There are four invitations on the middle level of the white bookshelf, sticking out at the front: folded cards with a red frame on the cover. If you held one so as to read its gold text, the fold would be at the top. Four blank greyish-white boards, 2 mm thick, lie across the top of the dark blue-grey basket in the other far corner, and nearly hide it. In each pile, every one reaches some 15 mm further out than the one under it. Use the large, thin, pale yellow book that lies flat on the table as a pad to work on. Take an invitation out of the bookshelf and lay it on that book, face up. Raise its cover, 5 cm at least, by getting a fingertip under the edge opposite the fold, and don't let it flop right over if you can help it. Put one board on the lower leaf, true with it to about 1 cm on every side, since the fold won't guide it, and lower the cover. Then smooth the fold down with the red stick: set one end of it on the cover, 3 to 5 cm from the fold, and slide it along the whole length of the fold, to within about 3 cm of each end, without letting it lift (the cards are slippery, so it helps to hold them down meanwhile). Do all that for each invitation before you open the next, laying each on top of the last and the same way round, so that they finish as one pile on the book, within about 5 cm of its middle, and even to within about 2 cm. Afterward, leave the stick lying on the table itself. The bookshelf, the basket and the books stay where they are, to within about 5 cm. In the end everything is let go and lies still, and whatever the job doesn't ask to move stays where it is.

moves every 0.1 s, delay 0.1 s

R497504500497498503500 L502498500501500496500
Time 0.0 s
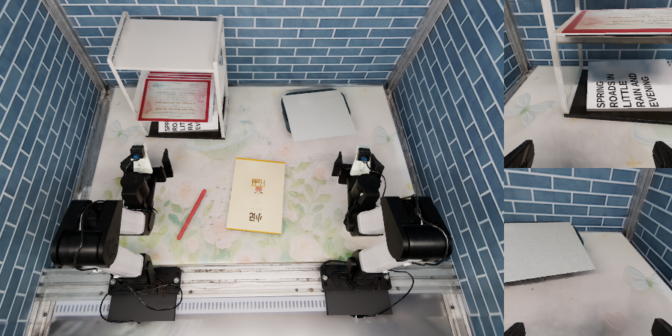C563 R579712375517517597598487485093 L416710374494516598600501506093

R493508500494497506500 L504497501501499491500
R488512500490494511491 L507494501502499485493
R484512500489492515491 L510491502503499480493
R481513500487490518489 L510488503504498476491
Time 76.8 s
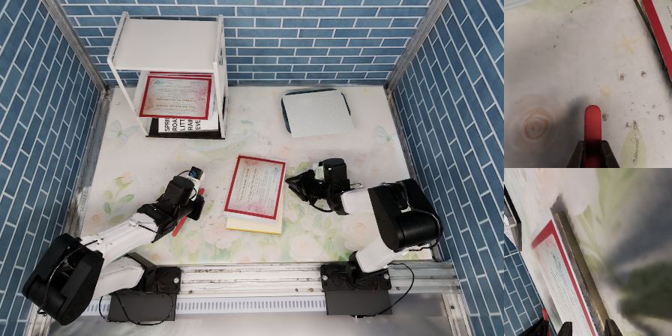C563 R529735358429558540543581460024 L453732346525577559592501460012

R508463487517474509507 L502491505503500498490
R509464491517477509500 L501494503
R509462496519479509505 L501497502
R506462499520480508505 L501498502
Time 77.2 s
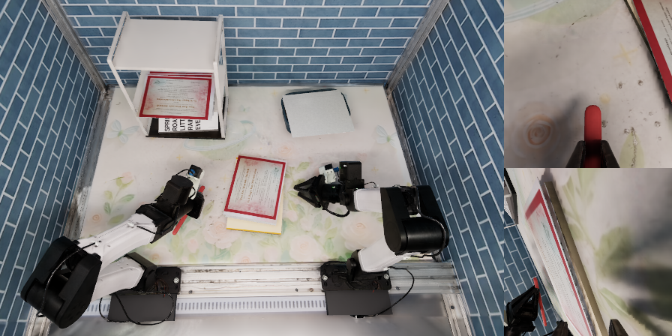C563 R533734351421555528545582466031 L453731347526575561592500460012

R506463501519482508500 L501498501
R507466503519484507500 L501498501
R503470506517488506500 L501498501
R502477508516491506508
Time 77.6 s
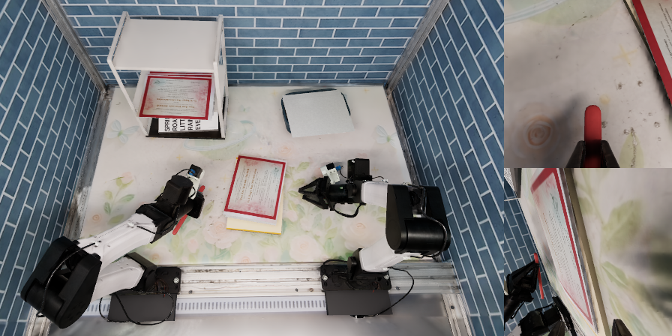C563 R536730347416551517546585476035 L454730347527574561592500460012

R501482510515493505508
R503484514515494505500
R503484518516495505500
R504483520517496505500
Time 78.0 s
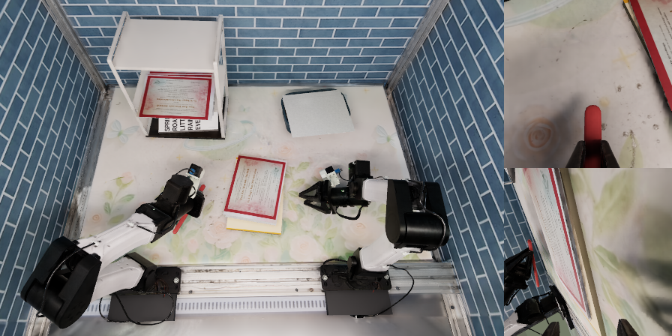C563 R537732343414550512547586478042 L454730347527574561592500460012

R503482520517497505500
R502480521517497505500
R501478522517498505500
R501478523516499505500
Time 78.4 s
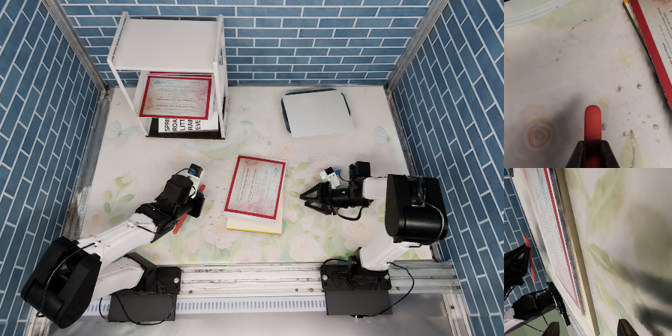C563 R537734343414549510547586480042 L454730347527574561592500460012

R501478524516499505500
R501478524516500505500
R501480521514500504500
R500486513510500502500
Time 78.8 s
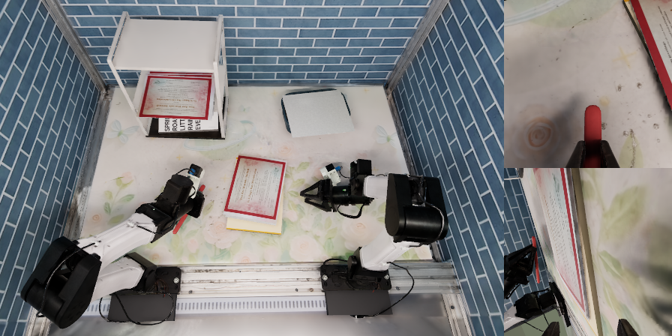C563 R537731345412546513544588485042 L454730347527574561592500460012

R500490508507500501500
R500494505504500500500
R501498503
hold
